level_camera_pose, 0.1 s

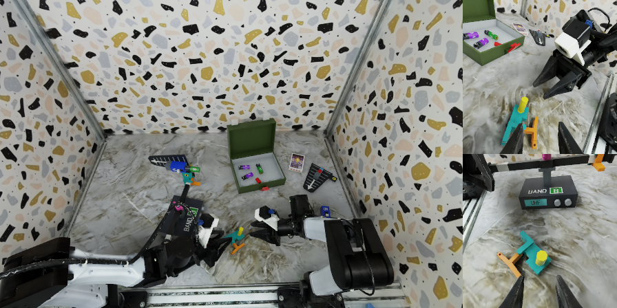R 80 815 332, -91 41 10, 15 9 98, 33. L -22 747 278, 76 35 55, 65 -32 -69, 32. Camera 884, 0 77 64, 100 0 0
R520704333409541510515509598033 L494687320576535555565468431032

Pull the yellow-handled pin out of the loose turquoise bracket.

R520704333409541510515509598034 L490697321569550553566487426031
